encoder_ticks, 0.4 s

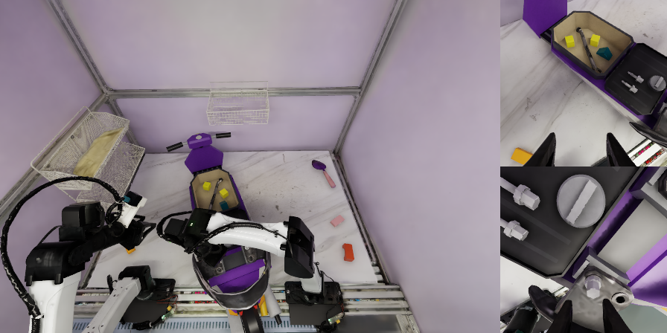R joints 78 109 103 -82 2 112, 75 49 158, 3 1 -100, -56 -83 -3, 29. L joints 5 35 66 -81 23 25, 136 246 273, 64 -35 -69, -48 -88 -1, 41. Camera -142 -89 869, 65 2 -76, 2 -100 -1
2931,3292,3219,1115,2072,3325,29,2101,2444,2798,1132,2311,2330,41

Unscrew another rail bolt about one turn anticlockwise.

2922,3288,3221,1095,2053,3326,29,2101,2444,2798,1132,2311,2330,41
